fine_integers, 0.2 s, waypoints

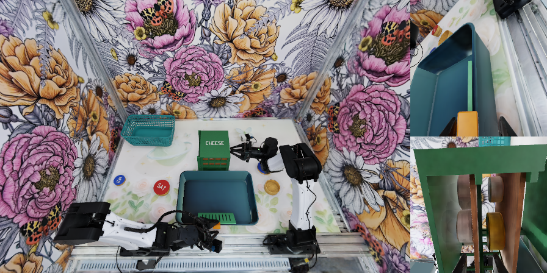R 407 -88 123, 16 99 -1, -4 -1 -100, 25. L 55 14 81, 35 -81 -47, -75 6 -66, 41. Camera -133 47 886, 64 1 -77, -1 -100 -2
40685,-8816,12311,-15756,1561,-969,2520,5467,1377,8141,13742,-21585,15137,4124

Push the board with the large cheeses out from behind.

41552,-6604,12738,-15798,1127,-1045,2517,4910,2023,10008,13880,-21263,15455,4182
